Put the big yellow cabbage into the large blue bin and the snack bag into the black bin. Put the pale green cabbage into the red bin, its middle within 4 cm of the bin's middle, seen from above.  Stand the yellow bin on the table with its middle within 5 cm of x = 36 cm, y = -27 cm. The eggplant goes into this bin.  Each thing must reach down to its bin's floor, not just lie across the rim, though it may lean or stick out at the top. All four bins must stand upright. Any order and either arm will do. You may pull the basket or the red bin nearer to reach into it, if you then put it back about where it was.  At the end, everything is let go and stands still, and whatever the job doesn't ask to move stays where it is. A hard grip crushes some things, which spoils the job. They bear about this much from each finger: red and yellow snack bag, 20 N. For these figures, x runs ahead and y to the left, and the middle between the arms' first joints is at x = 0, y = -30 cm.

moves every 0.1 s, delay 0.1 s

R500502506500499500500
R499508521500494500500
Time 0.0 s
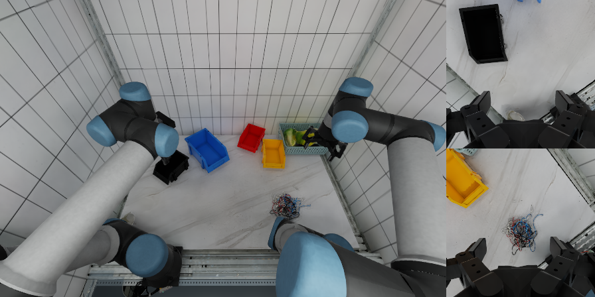C549 R590643367500600500574500432085 L434645367498600498575500434085

R495519544500488500500
R489534569500481500500
R478552593500474500500
R464572609500469500500
R467562588500474500500
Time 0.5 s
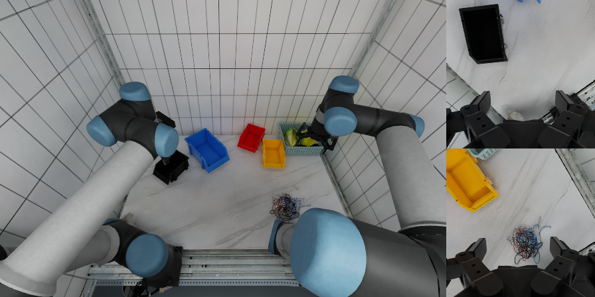C549 R587651385500600500584500446085 L434645367498600498575500434085

R454576591500472500500
R443588588500471500500
R451573568500477500500
R442584566500476499500
R438587558500476499500
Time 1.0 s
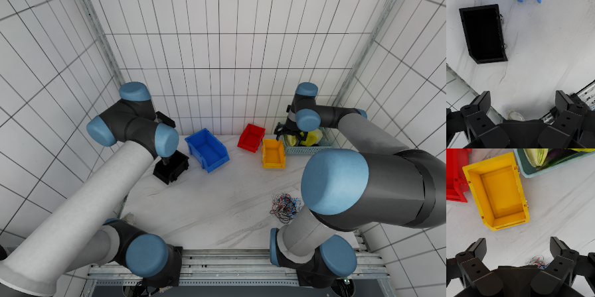C549 R574674411500600500596500471085 L434645367498600498575500434085

R438586550500477499500
R446573538500481500500
R462552524500487500500
R476532513500492500500
R487518506500496500500
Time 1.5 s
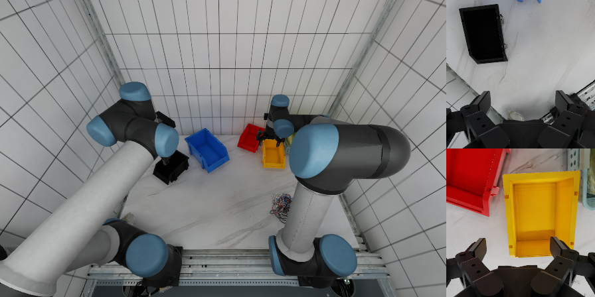C549 R559695424500600500599500490085 L434645367498600498575500434085

R493509502
R497505500
R498503500
R499502499
R499502499
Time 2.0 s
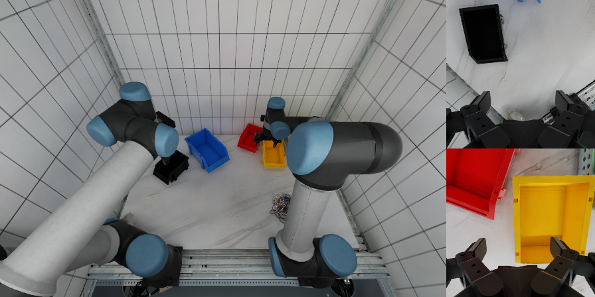C549 R557697424500600501600500491085 L434645367498600498575500434085

hold
hold
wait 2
R500506499499500500461
R500512500499500500461
R500518500499500500461
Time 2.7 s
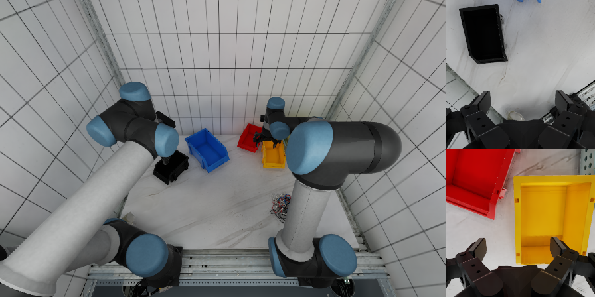C549 R557698424500600500600500491077 L434645367498600498575500434085

R500522500
R500518500500500500476
R500519499500500500491
R500520499
R500522499
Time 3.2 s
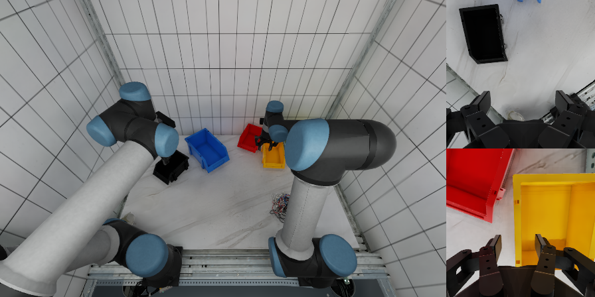C549 R557703425500600500600500491046 L434645367498600498575500434085

R500524499
R500519499500500500460
R500513499500500500460
R500508499500500500460
R500504499
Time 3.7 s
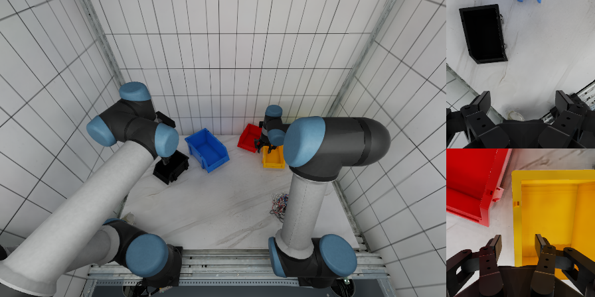C549 R557708425500600500600500491023 L434645367498600498575500434085

R500503499500500500469
R500502499500500500484
R500501499500500500490
R500501499499500500490
R500501499499500500490
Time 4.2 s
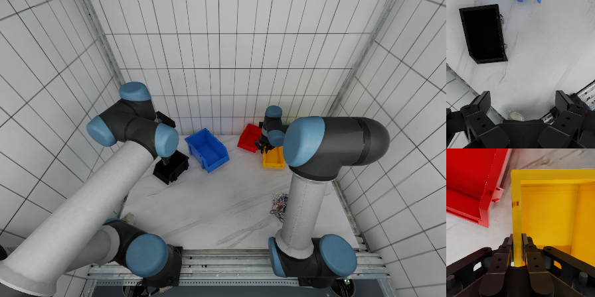C549 R557709425500600500600500491009 L434645367498600498575500434085

hold
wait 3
R500495497500500500493
R500489495500500500493
R500483493500500500493
R500479491
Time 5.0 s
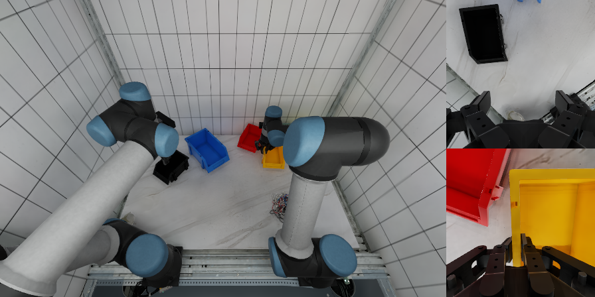C549 R557708423500600500600500491007 L434645367498600498575500434085

R500476490
R500475489
R500474489
R500475490
R500474491
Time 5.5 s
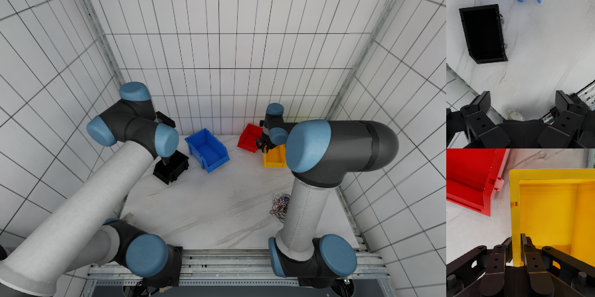C549 R557701420500600499600500491007 L434645367498600498575500434085

R500473493
R500473494
R500472495
R500471497
R500472498
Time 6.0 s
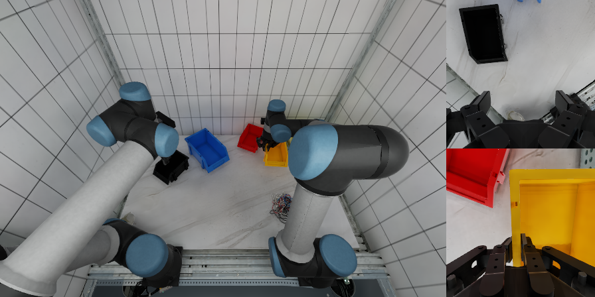C549 R557695418500600499600500491007 L434645367498600498575500434085

R500472499
R500472499
R500471499
R500470499
R500470498
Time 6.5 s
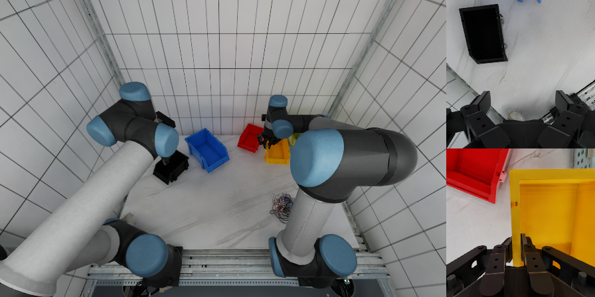C549 R557689417500600499600500491007 L434645367498600498575500434085

R500472499
R500477499
R500483500
R500488501
R500491502
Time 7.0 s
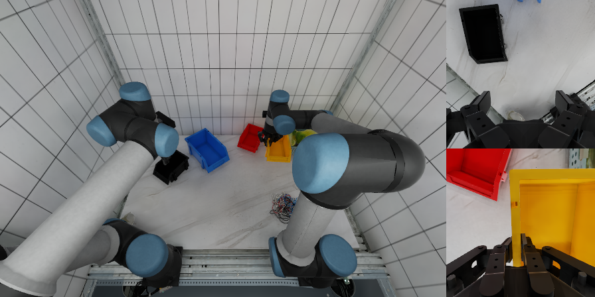C549 R557683416500600499600500491007 L434646367498600498575500434085

R500493502
R500494502
R500496501
R500498501
hold
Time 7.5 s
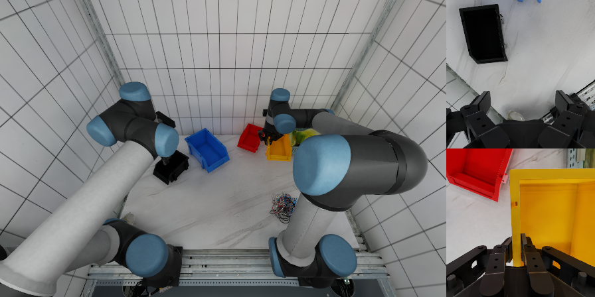C549 R557681417500600500600500491007 L434646367498600498575500434085

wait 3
R489503496
R461509486500499500493
R423517468500498500493
R384527444499497500493
R398525448
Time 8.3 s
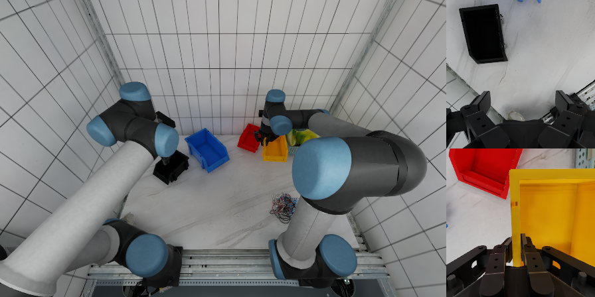C549 R541684412500600501600500493007 L434646367498600498575500434085

R381530427499496500493
R412524441
R400528422499497500493
R398530407499497500493
R419525421
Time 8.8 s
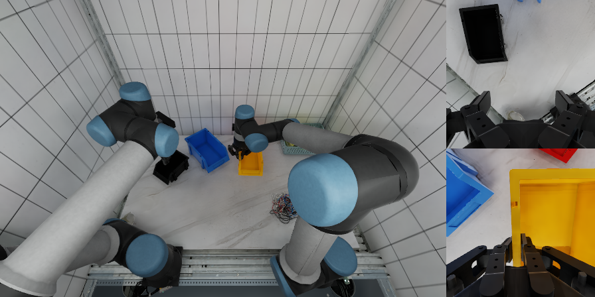C549 R513690394500600501600500496007 L434646367498600498575500434085

R425525418499497500493
R444521432
R462516450
R477512467
R489508481
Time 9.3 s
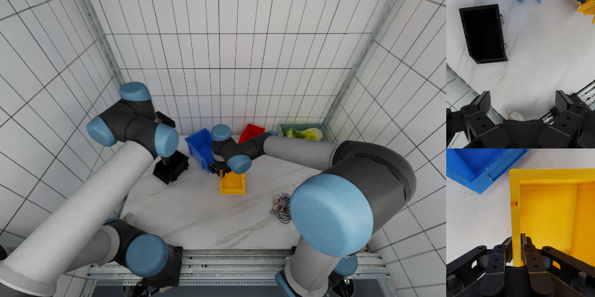C549 R493695375500600501600500499007 L434646367498600498575500434085

R495506489
R499505494
R501503498
R502502501
R503500503
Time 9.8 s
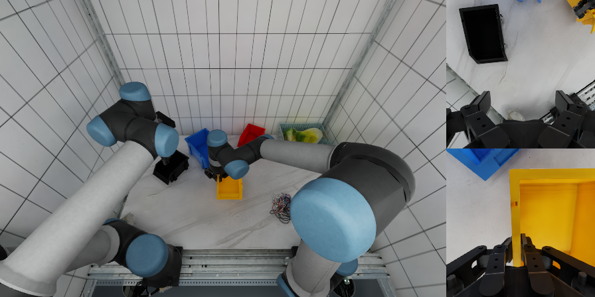C549 R491697371500600500600500499007 L434646367498600498575500434085

R502499503
R502499503
R502499503
R501499502
R500499501
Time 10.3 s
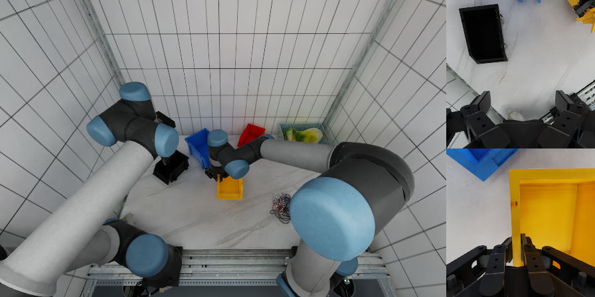C549 R492697372500600500600500499007 L434646367498600498575500434085

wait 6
R499505500
R500511500
R500517500
R500522500
R501525499
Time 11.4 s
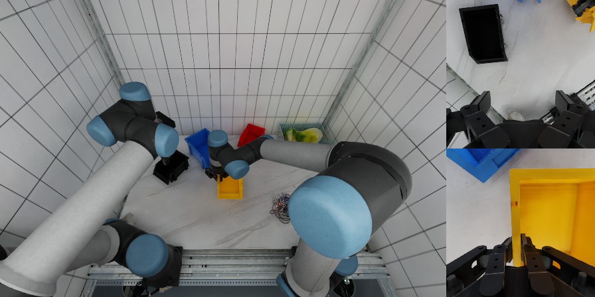C549 R492699372500600500600500499007 L434646367498600498575500434085

R501527499
R501528498
R501528498
R502522498
R502516498499500499529
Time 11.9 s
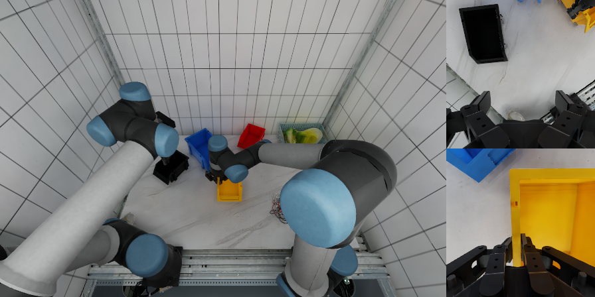C549 R492706373500600501600500499007 L434646367498600498575500434085

R502511497499500499529
R502507498500500499529
R502505498500500499529
R502504498500500500518
R501503498
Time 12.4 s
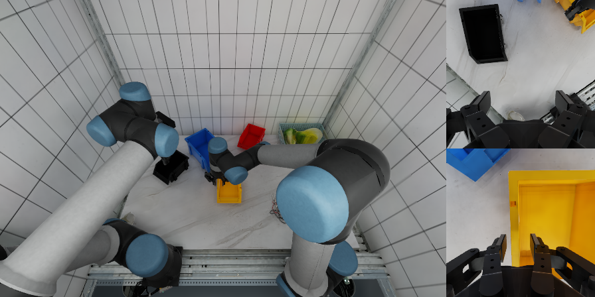C549 R492708372500600500600500499036 L434646367498600498575500434085

R501503498
R501502499
hold
hold
hold
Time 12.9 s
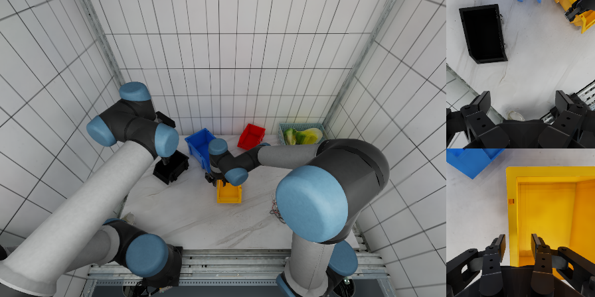C549 R492709372500600500600500499035 L434646367498600498575500434085

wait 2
R500493501500500500540
R500487501500500500540
R499481500500500500540
R499476501500500500540
R499473501500500500535
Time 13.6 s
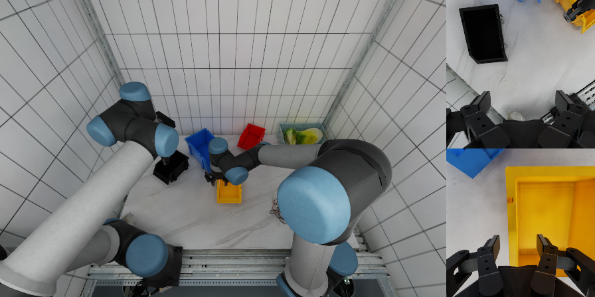C549 R492706371500600500600500499065 L434646367498600498575500434085

R499472502501500500520
R499471502501500500509
R499471502501500500509
R499477502
R498483502
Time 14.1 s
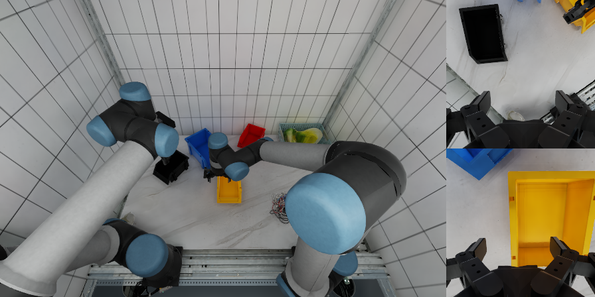C549 R492699371500600499600500499085 L434646367498600498575500434085

R498488501
R498492501
R499494501
R499495501
R499496501
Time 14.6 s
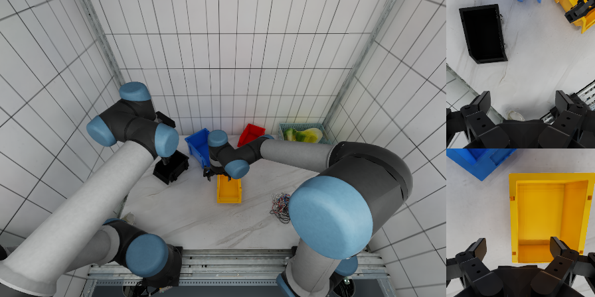C549 R492697372500600499600500499085 L434646367498600498575500434085

R499497501
R499498501
hold
hold
hold
